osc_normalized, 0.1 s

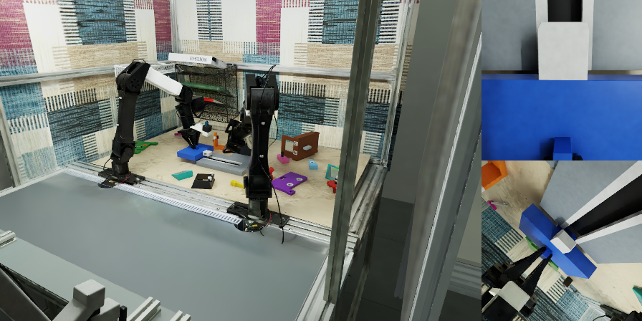R 288 -22 123, 23 77 -59, -71 -28 -64, 94. L 314 167 62, 0 -25 -97, -100 4 -1, 10. Camera -864 -705 576, 82 44 -37, 47 -88 0

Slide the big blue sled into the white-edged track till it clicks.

[0.000, 0.000, 0.000, 0.000, 0.000, 0.000, -1.00, 0.000, -0.010, -0.001, 0.000, 0.000, 0.000, 1.00]
